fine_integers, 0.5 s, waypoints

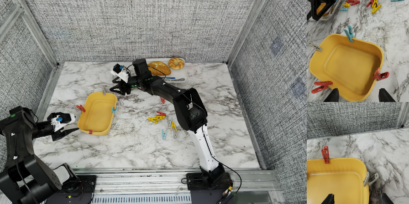R 433 141 160, 9 93 -34, 99 -12 -8, 49. L 214 287 174, 48 -67 -56, -88 -35 -34, 50. Camera -158 -32 886, 56 -3 -83, -2 -100 2
43312,14089,16044,-15893,-13281,-10274,4940,21381,28663,17399,19973,-16308,13180,4954

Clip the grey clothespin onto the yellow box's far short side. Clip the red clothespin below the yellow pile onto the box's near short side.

38210,4606,18210,-17369,-15765,-8657,4996,19652,32183,18067,23090,-16301,15583,5024
